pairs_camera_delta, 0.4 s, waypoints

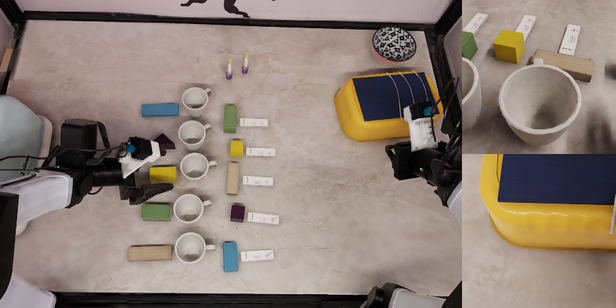R 354 -11 842, -18 -29 94, 98 -13 14, 21. L -143 34 830, 86 -1 50, 23 89 -38, 71. Camera 852, 3 -40 -92

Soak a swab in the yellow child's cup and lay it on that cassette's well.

R: position x=+34 y=-49 z=+19 rotation rx=+3.3 ry=+7.9 rz=+12.7 grip=+1 | L: grip=-1
